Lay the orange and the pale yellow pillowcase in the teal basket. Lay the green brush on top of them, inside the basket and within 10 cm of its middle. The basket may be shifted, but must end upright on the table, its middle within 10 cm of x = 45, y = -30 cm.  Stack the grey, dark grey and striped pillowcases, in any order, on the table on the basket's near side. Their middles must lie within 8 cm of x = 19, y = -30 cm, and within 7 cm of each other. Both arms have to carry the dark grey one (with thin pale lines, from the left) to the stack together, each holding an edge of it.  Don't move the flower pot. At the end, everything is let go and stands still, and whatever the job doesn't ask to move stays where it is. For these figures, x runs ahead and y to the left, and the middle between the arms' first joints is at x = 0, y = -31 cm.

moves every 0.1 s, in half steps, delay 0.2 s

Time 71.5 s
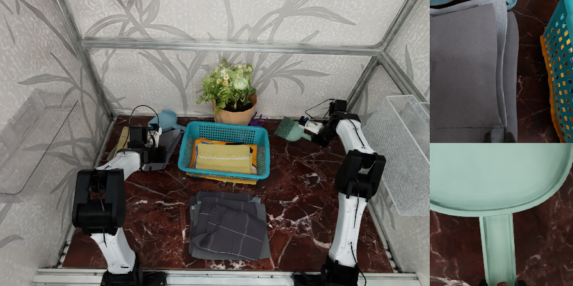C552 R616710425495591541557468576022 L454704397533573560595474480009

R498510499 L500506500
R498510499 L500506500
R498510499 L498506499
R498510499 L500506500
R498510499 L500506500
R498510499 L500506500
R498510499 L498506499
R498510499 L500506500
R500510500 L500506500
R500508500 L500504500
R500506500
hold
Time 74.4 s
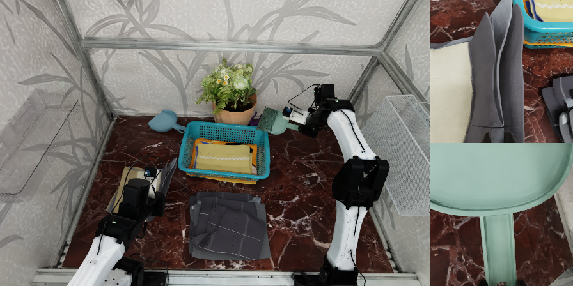C552 R589683415492589546540461583022 L459691342517568571598494482009

R393460474517490498490 L505518417486472513492
R393462476517490498490 L522492440498468508492
R377460480518486501490 L541482455503466505492
R368458482520486503490 L562480467507468504492
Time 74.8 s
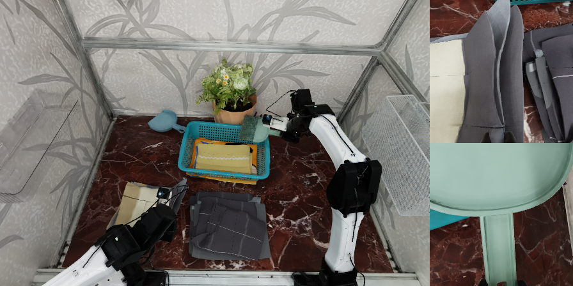C552 R570685409490589544530460587022 L469694324517576563597498477009

R380462475516488502490 L574476476510468501492
R395470475514490502490 L586470489514468495492
R399476476512490501490 L594466496514472493492
R410502481506492502490 L600464506514474493492
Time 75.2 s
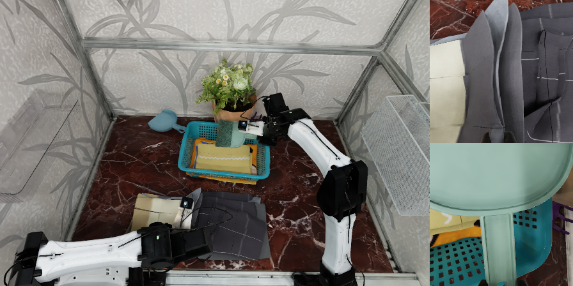C552 R546684404482587546517457588022 L485693316510579561598503480009

R421528486499494502490 L603468510513478497492
R453566498489502503490 L604472515513482499492
R478594507479506503490 L604474515512484503492
R494606507472508505490 L600488512512486503492
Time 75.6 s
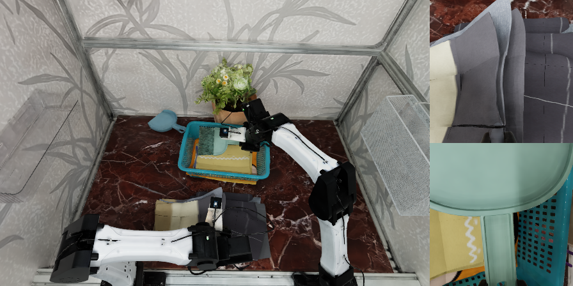C552 R529686399476587544509457590022 L508690316507577563599499489009

R502606507469508506490 L598502511511488505492
R507588506475508508490 L580528509511490497492
R509568506480508507490 L566546507509492488492
R507540506488506507490 L554562506509494482492
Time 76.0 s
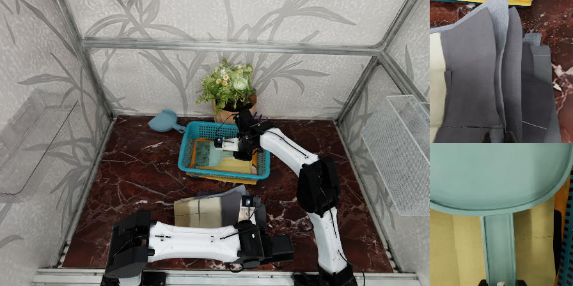C552 R526706398477593530509472595022 L530690317507577563600496494009

R505526505493504504490 L559570505510494476492
R507518504496504501490 L553578504508496477492
R510514503496504499490 L547580502508496479492
R510512503497504497490 L532558502508496484492
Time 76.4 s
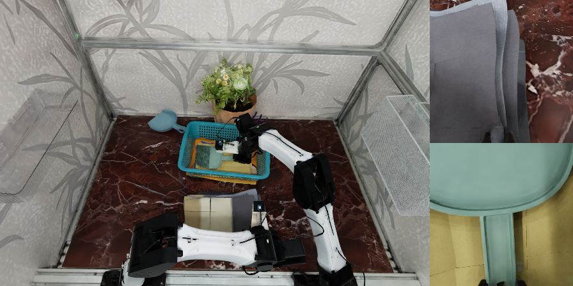C552 R526712399474593524511478597022 L541700317513576564599486496009

R512510501497506497490 L522538502508494486492
R512510501497506497526 L506518502506496491530
R513510499497504497526 L491510502507496498530
R513510499497504497522 L481510501507496504522
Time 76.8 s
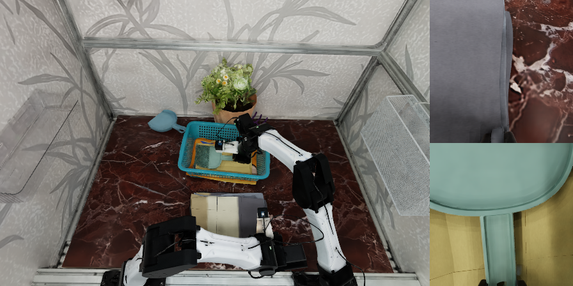C552 R525712399473593524511478597023 L549709318521574564597476496012

R513506499 L475512502506496508500
R511502499 L471512501506496510500
R509502498 L468512502505496512500
R507502498 L473510501506496510500
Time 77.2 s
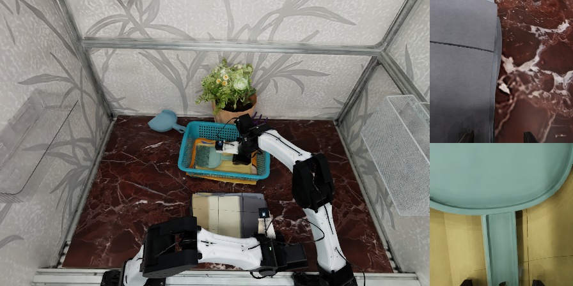C552 R526713399473593524512479597046 L551709318524573564596472496037

R505502497 L479504503504496507500
L487500503503496505500
L491500502
hold
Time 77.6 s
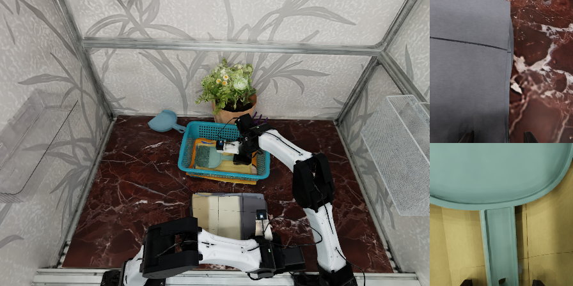C552 R527714399474594523513479597046 L548710318520573566597476497037

hold
hold
hold
hold
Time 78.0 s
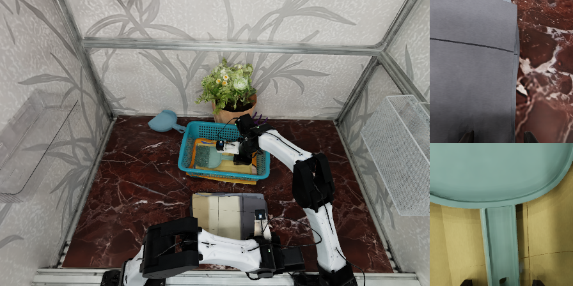C552 R527714399475594523513480597046 L547710318518572567597477498037

L504498501
L504498499
L504498499
hold
R498496501
R498496501 L504498499
R498496501 L504498499
R498496501
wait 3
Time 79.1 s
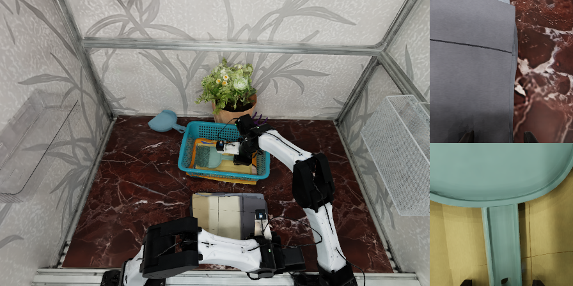C552 R527714399475594523513480597046 L547710318519572567597477498037

hold
hold
hold
hold
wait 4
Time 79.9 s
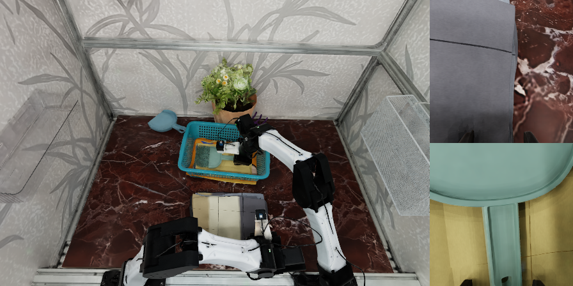C552 R527714399475594523513480597046 L547710318519572567597477498037

R502476501 L498480493
R505454497 L495458486
R513416481501504502500 L481424476500506500500
R524386465501510504500 L464396470502512501500
R537368437501522511507 L432380474501528502512
R548360420502534515507 L408376480502544507512
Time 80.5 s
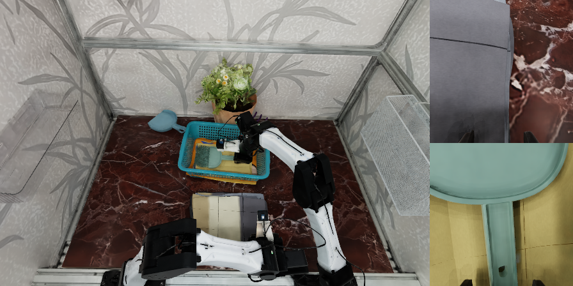C552 R528709398475594522513481597046 L547706315519573566598479496037

R551380410502538517507 L396400485503550513513
R546402419500538516500 L405422485502554517507
R534440443498532514500 L433452489502544517506
R525466461497524510500 L450474493500534516500
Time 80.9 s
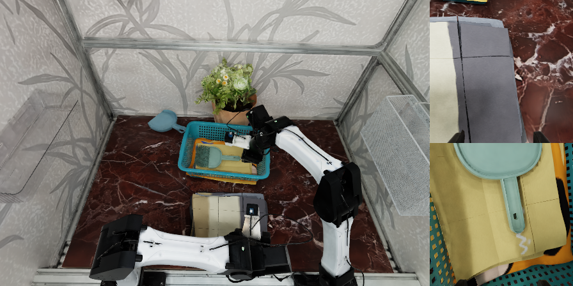C552 R534689386472592528527480594055 L535687311531572562595479478053

R516488479497516505500 L470494496501522513500
R511496488497510503500 L480504499499514510500
R508494494499506502500 L485504502498508506500
R508494494 L489500503
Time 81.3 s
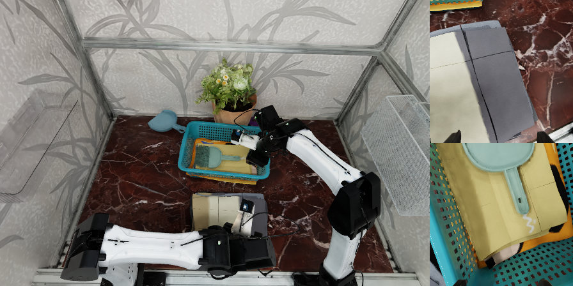C552 R537683381471591530538482591056 L528682309536574557592484463057

R508494494 L489498503
R507494496 L491496504
R507492496 L491494504
R504490499 L495494503
